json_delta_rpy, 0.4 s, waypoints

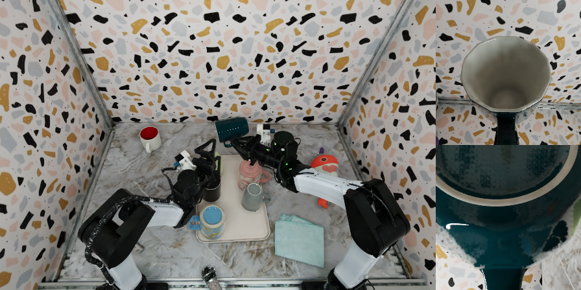R 425 -5 246, 58 81 -13, 2 -17 -99, 14. L 395 61 232, 91 -41 9, -3 17 99, 94. Camera -120 64 882, 64 -2 -77, -1 -100 1

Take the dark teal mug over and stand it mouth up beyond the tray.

{"right": {"position": {"x": -0.5, "y": 0.5, "z": -1.4}, "rotation": {"roll": -0.1, "pitch": 0.4, "yaw": 0.2}, "grip": 0.00}, "left": {"position": {"x": 55.2, "y": -23.7, "z": 8.3}, "rotation": {"roll": 0.6, "pitch": -0.4, "yaw": -0.7}}}
